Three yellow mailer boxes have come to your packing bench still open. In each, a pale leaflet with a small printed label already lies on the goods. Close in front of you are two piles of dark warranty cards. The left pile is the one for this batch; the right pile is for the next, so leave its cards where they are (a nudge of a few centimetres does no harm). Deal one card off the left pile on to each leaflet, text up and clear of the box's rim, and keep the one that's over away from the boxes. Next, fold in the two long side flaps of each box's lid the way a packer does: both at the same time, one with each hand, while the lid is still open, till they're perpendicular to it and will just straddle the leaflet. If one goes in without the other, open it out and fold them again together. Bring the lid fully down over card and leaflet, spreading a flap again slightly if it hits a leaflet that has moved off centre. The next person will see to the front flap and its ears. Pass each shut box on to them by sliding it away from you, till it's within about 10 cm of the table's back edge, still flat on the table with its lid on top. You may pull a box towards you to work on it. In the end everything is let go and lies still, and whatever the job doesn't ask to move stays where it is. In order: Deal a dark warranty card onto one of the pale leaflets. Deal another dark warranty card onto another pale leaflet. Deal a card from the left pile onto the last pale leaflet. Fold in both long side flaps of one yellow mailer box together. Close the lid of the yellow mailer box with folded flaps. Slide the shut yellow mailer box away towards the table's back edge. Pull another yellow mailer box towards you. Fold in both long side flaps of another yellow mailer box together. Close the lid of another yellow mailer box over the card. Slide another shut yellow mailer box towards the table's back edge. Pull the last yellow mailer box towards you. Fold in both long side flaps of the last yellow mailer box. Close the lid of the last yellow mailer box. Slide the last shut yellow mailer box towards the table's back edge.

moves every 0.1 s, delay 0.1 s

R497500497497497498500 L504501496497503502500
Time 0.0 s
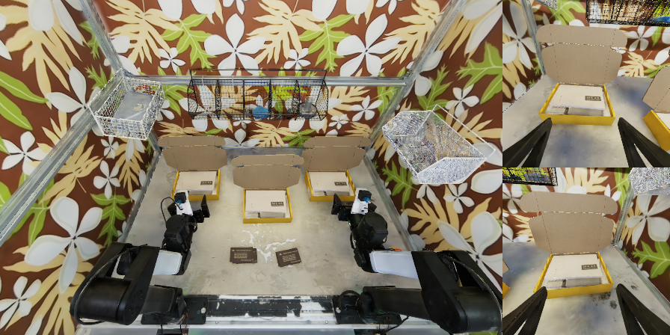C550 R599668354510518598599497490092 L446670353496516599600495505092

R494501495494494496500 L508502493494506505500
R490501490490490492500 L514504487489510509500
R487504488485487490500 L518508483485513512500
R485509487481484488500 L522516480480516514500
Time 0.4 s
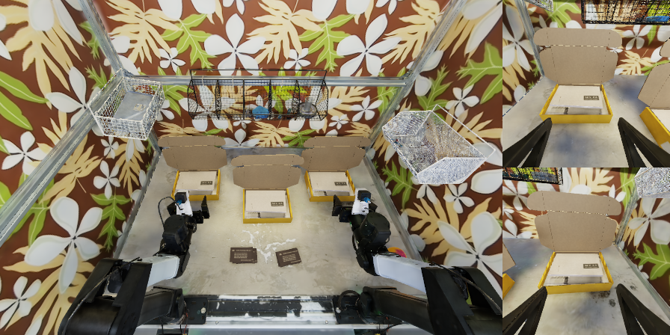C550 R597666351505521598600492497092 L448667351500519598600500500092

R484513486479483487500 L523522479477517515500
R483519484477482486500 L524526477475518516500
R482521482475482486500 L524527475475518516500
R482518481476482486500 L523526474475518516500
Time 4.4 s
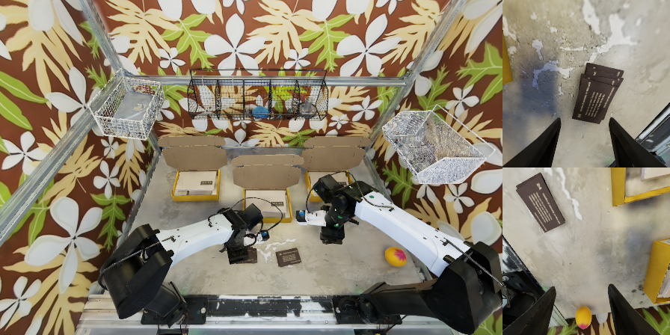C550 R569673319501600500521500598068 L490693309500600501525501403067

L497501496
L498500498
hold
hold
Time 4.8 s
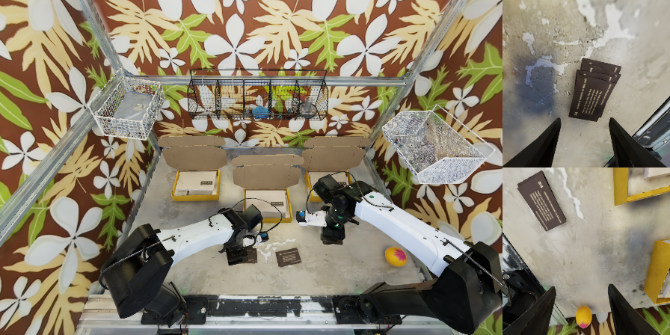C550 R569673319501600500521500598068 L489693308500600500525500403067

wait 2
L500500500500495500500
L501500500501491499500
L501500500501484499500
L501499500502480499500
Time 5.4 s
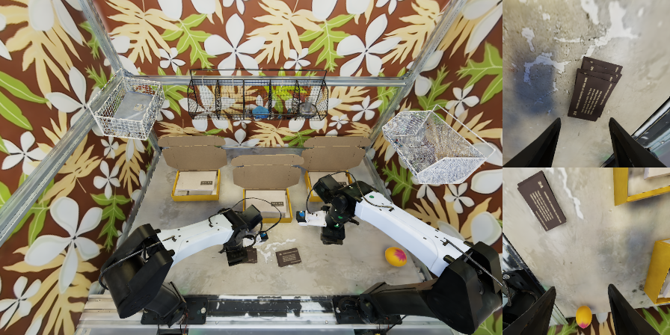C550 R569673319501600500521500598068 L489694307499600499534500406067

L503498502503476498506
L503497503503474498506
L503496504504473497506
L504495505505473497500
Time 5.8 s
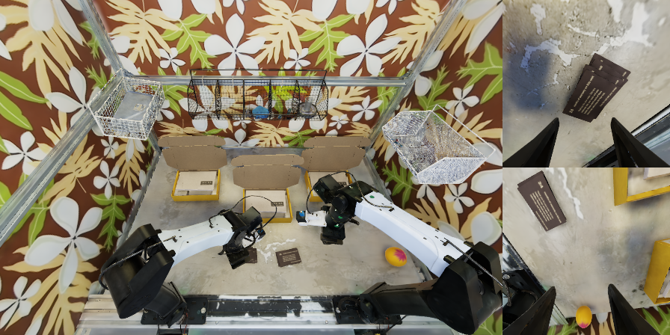C550 R569673319501600500521500598068 L488694306498600499553500415073

L504495505505472496505
L505495506506472496500
L504495507506472497500
L505495507506472497500
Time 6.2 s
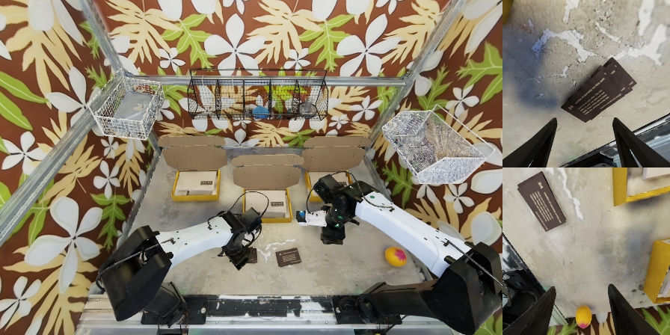C550 R569673319501600500521500598068 L489694306499600500575500434078

L504495507506472497505
L504495507506472497505
L503495508507472497506
L503494508507472497500
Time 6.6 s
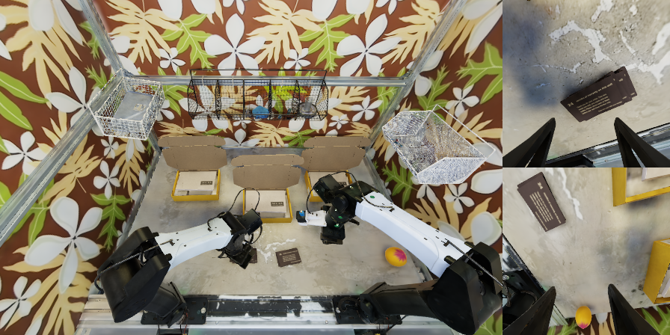C550 R569673319501600500521499598068 L489694305500600501590500456084

L503494508507472498505
L502494509507472498500
L502495509507473498500
L502495509507473498500
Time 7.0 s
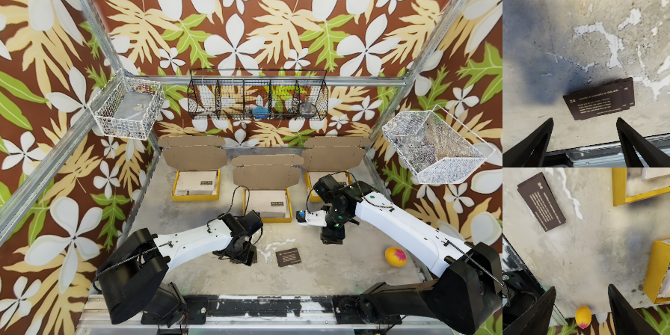C550 R569673319501600500521499598068 L489694305500600502598501481088

L502495508507478498500
L502495508507482498500
L501495509506488499500
L501495509506493499500
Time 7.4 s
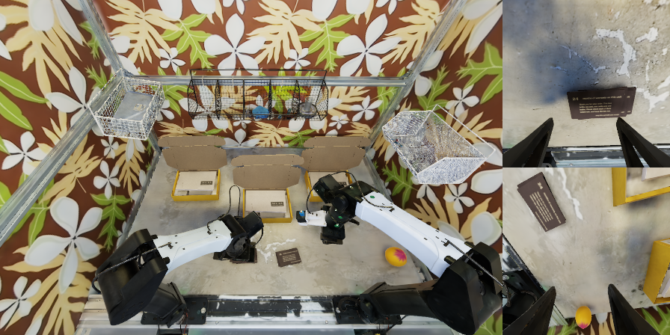C550 R569673319501600500521499598068 L489694305499600503600501496088

L501495509506496499500
L501495509505498499500
L501495509505499499500
L501495509505500499500
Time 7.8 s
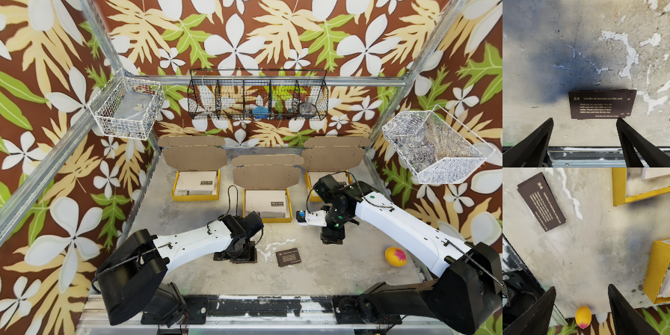C550 R569673319501600500521499598068 L489694305499600504600501499088

L502495508505500499500
L501496506504500499500
L501498504
L500499502
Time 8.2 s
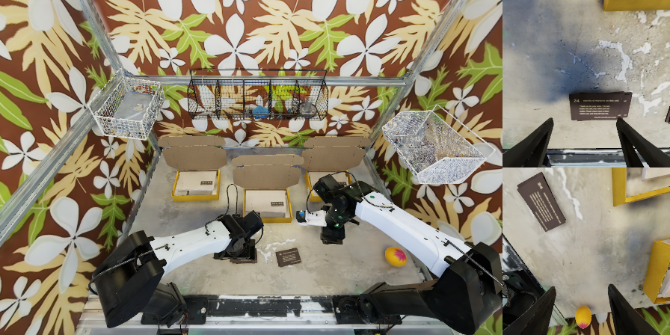C550 R569673319501600500521499598068 L490693307500600508600500499088

hold
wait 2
L504504497
L507506496
L509508495
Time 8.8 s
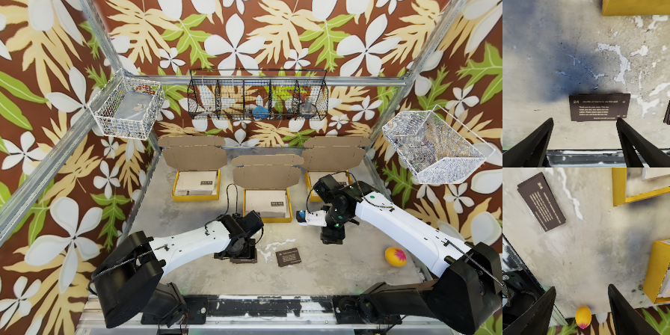C550 R569673319501600500521499598068 L491693307501600509600499499088

L508510495
L506512495
L505512495498499502500
L503513496498499502500
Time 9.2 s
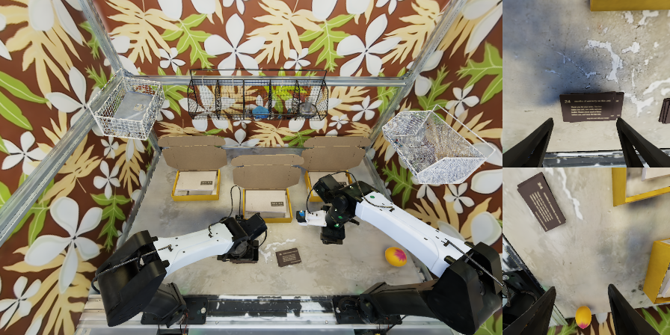C550 R569673319501600500521499598068 L493694306502600510600498499088

L500514497
L499512497
L498510497
L498508497
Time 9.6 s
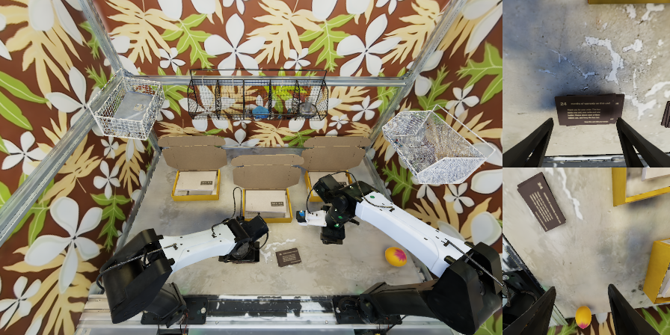C550 R569673319501600500521499598068 L494696306502600510600498499088

L498508497
L498508496498500503500
L497507496498500503500
L498506497
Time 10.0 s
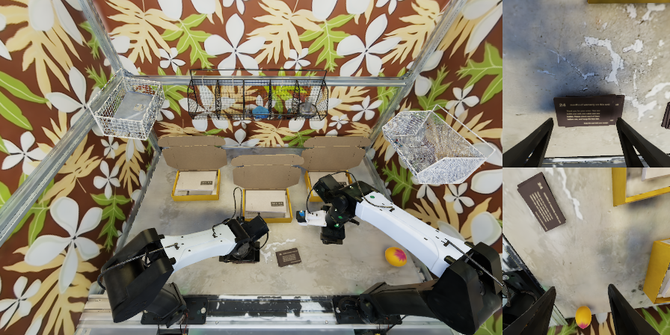C550 R569673319501600500521499598068 L494697306501600509600499499088

L498503498
hold
hold
hold
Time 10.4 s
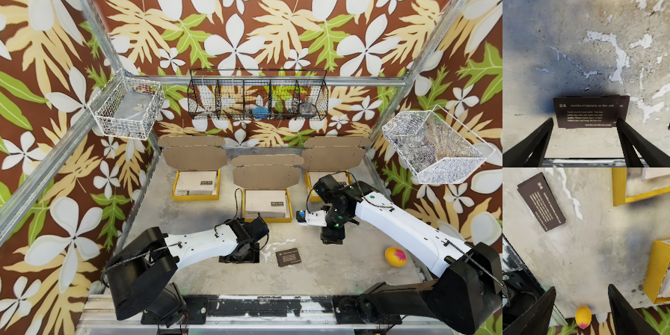C550 R569673319501600500521499598068 L493698305500600508600500499088

hold
L500502500
L500504500
L500505500
L501505500
L501504501
L502504501
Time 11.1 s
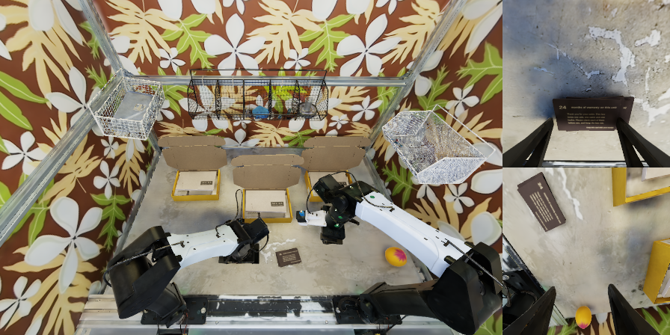C550 R569673319501600500521499598068 L493699305499600508600501499088

L501505501
L501507501
L501506501
L501506501
L501506501
L502506501
L501506501500500499483
L501506501500500499483
L499506501500499500490
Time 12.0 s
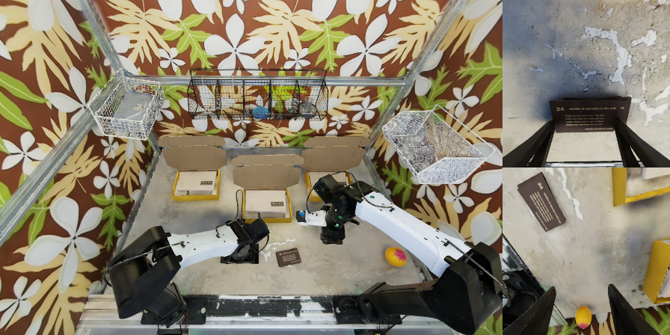C550 R569673319501600500521500598068 L494699305501600508600499499080

L498506500500500501492
L498506500500500501492
L498506501500499501492
L498506501
L498506501
L498506501
L498506501
L498505501
L498506501
L498506501
L498506501
L498506501
L498506501
L498506501
R495501500500503500500 L498492501
R490501499500505500500 L497478501
R484502498500508500500 L492465505501499501490
R480503498500510500500 L487453509
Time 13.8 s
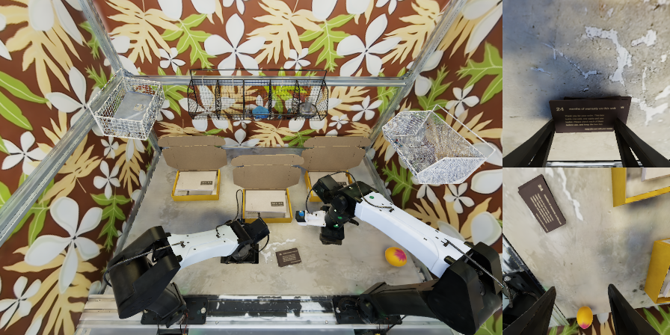C550 R566673318501600500524499597068 L493696305499600508600501500080

R480503500500512500500 L485448511503500499490
R480503502501513500500 L474459517504500500490
R478502503501514501500 L465472519504501501490
R476501504502515501500 L459481522504502502490
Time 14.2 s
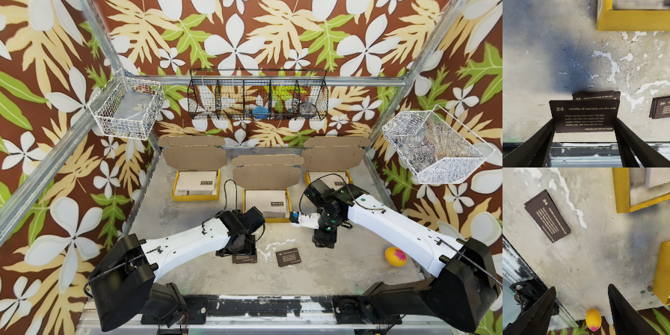C550 R561675316501600499533500594068 L486685312500599512600499504080

R481500505502512501500 L470486515504503501490
R481500505502512501524 L471488515504505501490
R480500505502512501524 L470488517505505500490
R476500505502513501513 L464488523506503500490
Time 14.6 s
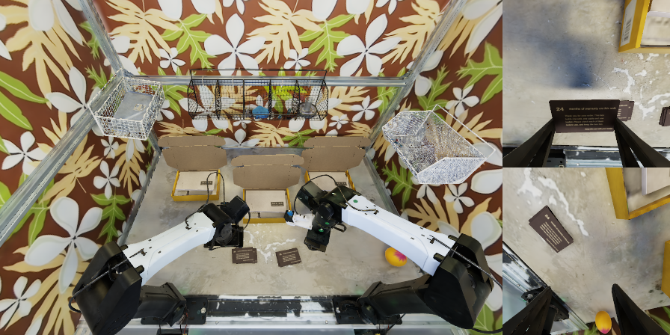C550 R557675316501600500541500591092 L478684316499599514600501504080

R481500505502510501500 L474488518505504499490
R481500505503511502500 L477488521506505499490
R480500504503512501500 L476488526507505499490
R476501504502513501500 L470487532509504498490
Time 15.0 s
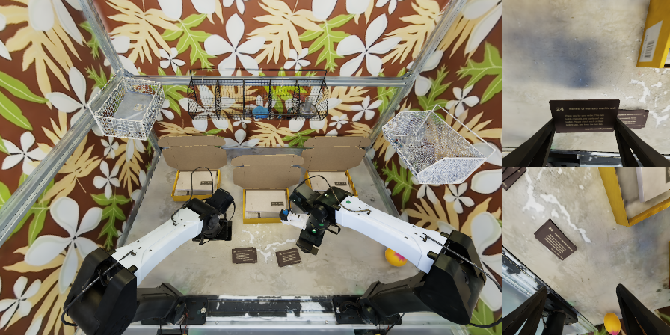C550 R551676315500600501550500586092 L466683323497598517600502505080

R480501505502511501500 L480487525508504498490
R480501506502511501500 L483487528508505498490
R479501505503512501500 L483487533509505497490
R475501504503513501500 L477486540510504497490
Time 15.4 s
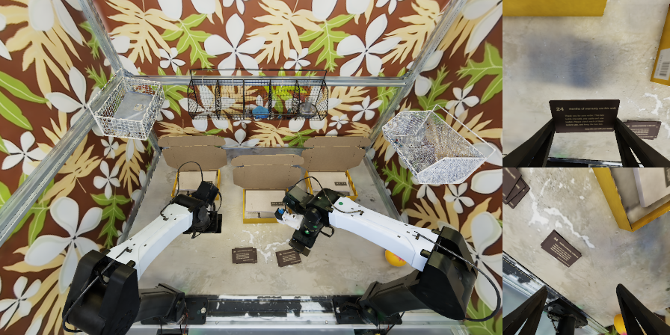C550 R547676314500600501558500581092 L457683330496598521600503505080

R480501505503510501500 L485486535509504497490
R481501506503511501500 L489485538509506497490
R479501506503512501500 L488485542510506497490
R475502505503513501500 L481486548510504497490
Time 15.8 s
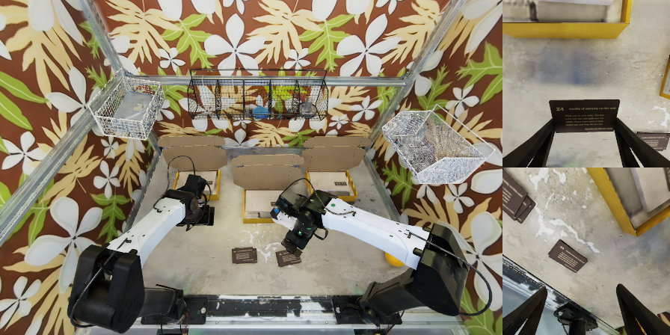C550 R543677313499600501564500576092 L452682337496597524600503504080

R480502505503510501500 L487486539510503497490
R481502505503511501500 L490485540510504497490
R479502505503512501500 L490485544510504498490
R475503504503513501500 L485485552511503498490
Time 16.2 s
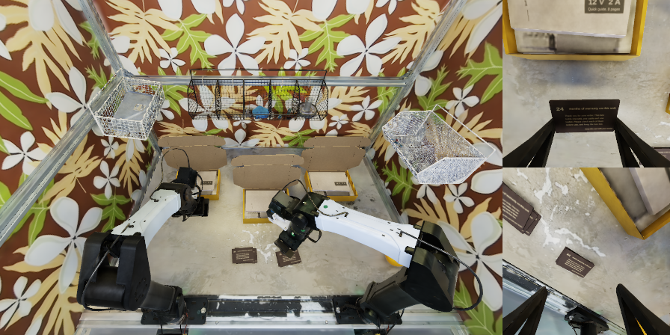C550 R538678313499600501571500570092 L446683346497596527600502504080

R479502505503510500500 L489486542510503498490
R480502505503511500500 L489485542510503498490
R479502506503512500500 L488485545511503498490
R476504505503513500500 L484485553511503498490
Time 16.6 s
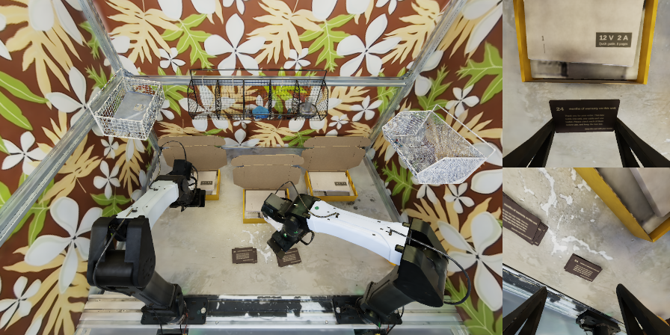C550 R532679312498600501577501563092 L442683357496595531600503505080

R481503505504510500500 L488485542510503498490
R480504505504511500500 L489485542510503498490
R478504505504513500500 L488486544511503498490
R476505506504513500500 L486487547511502498490
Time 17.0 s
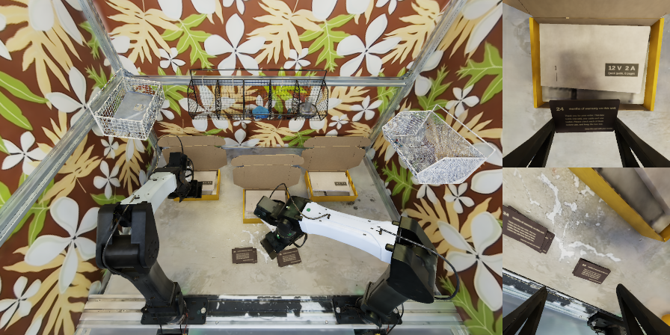C550 R527680311498600501583501556092 L437683367496594535600502505080

R473507505504515500500 L488494543510502498490
R470507504505517500500 L492500537509503498490
R466508504505519500500 L496506530508503498490
R465509504505520501500 L497508526508503498490
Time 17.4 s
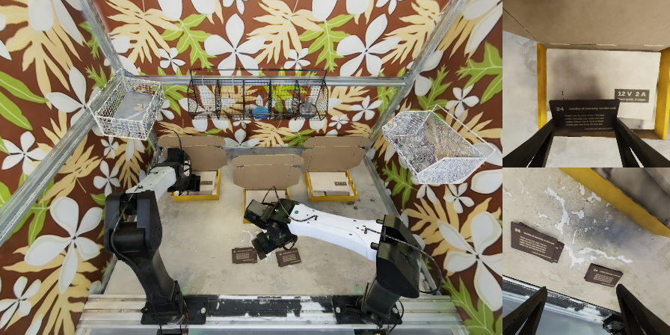C550 R519682310498600502589501545092 L434688376496593537600502505080

R465510504505521501500 L498500522508502498490
R466510504505521500500 L499495519508502499490
R465511503505521500500 L499495516506502499490
R466511503505521500500 L499495515506502499490
